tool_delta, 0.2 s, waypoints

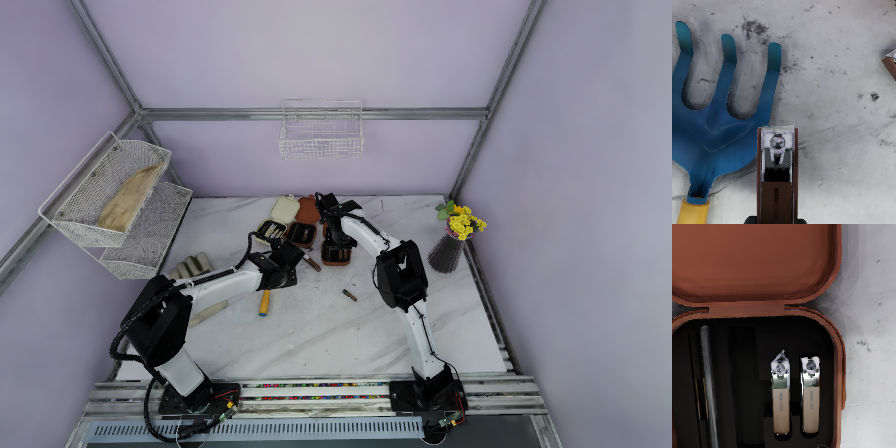R 20 814 564, 4 97 26, 100 -3 -4, 16. L -177 819 445, -9 88 46, 99 1 17, 17. Camera 883, 0 78 63, 100 0 0

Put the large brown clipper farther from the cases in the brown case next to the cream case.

R500501491501501500499 L528515510496497508483
